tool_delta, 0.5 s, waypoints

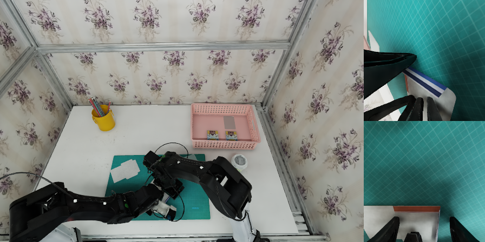R -59 862 337, -1 100 2, 78 2 -62, 63. L -92 862 320, 42 73 55, -43 69 -58, 3. Camera 881, 0 76 64, 100 0 0

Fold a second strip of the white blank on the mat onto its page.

R499499497499499500501 L500502500498500501499
